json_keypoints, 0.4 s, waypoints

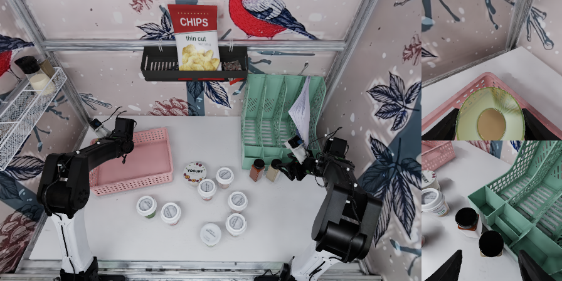R 395 -343 146, 58 56 -59, 69 -72 0, 65. L 503 378 119, 47 73 -49, 84 -54 1, 72. Camera -110 -65 877, 64 0 -77, 1 -100 0
{"right": {"points": [324.9, -409.9, 216.0, 365.7, -312.0, 145.7, 424.3, -373.1, 145.5]}, "left": {"points": [446.7, 290.5, 177.4, 542.0, 353.7, 119.0, 464.5, 403.1, 118.1]}}

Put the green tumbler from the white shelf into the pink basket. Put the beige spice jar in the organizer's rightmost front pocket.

{"right": {"points": [326.6, -410.6, 210.2, 366.5, -312.6, 139.5, 424.9, -374.0, 138.3]}, "left": {"points": [446.0, 292.2, 167.6, 537.8, 359.4, 109.3, 462.7, 405.1, 110.0]}}
